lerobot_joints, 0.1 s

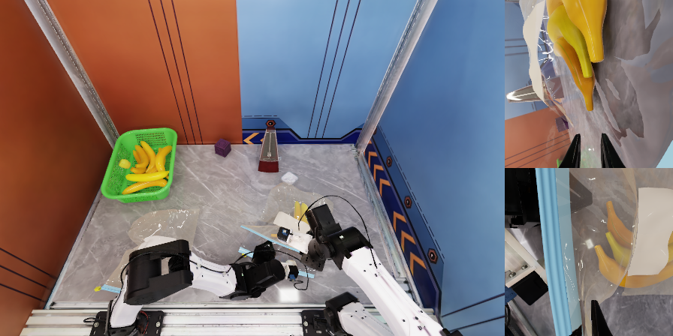R joints 21 53 41 -57 -5 -46, 177 -223 116, 29 19 -94, 89 -40 20, 7. L joints -77 121 60 18 -48 57, 228 -115 41, 84 -30 -44, -40 19 -90, 19. Camera -132 -63 880, 65 0 -76, 0 -100 0
{"right_j1.pos": 21.4, "right_j2.pos": 53.0, "right_j3.pos": 40.8, "right_j4.pos": -57.3, "right_j5.pos": -5.0, "right_j6.pos": -45.7, "right_grip.pos": 8, "left_j1.pos": -76.6, "left_j2.pos": 120.8, "left_j3.pos": 60.1, "left_j4.pos": 17.9, "left_j5.pos": -48.3, "left_j6.pos": 57.1, "left_grip.pos": 21}

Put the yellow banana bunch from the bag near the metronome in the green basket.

{"right_j1.pos": 21.4, "right_j2.pos": 53.0, "right_j3.pos": 40.8, "right_j4.pos": -57.3, "right_j5.pos": -5.0, "right_j6.pos": -45.7, "right_grip.pos": 0, "left_j1.pos": -76.3, "left_j2.pos": 121.0, "left_j3.pos": 60.6, "left_j4.pos": 18.6, "left_j5.pos": -47.5, "left_j6.pos": 56.5, "left_grip.pos": 20}
